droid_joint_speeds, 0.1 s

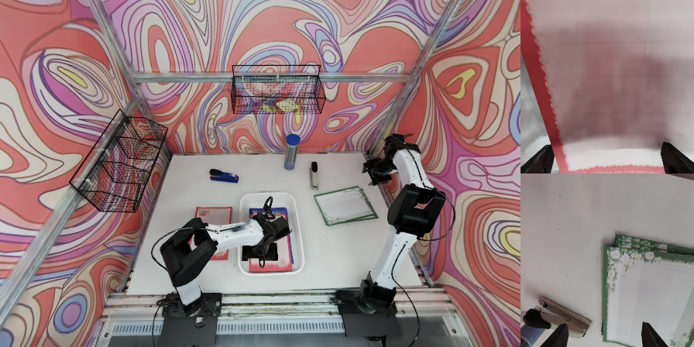R joints -17 122 114 -68 -9 59, 457 -417 137, 28 8 -96, -93 -24 -30, 59. L joints -57 100 60 -52 -2 -57, 156 69 27, 0 5 -100, 0 -100 -5, 85. Camera -123 64 882, 64 0 -77, -1 -100 0

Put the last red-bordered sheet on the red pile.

[0.00, 0.00, 0.00, 0.00, 0.00, 0.00, 0.36, -0.07, 0.15, 0.17, -0.16, -0.08, -0.08, 0.14]
